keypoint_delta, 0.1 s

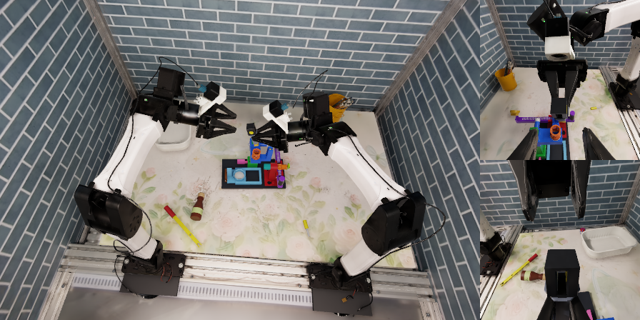R 64 601 438, -95 29 6, 7 5 100, 13. L -13 544 440, 96 28 -1, -1 -1 -100, 46. Camera 911, 2 86 51, 100 -2 0

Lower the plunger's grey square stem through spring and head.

R506481494499495517497492490 L512494505497496483505495492
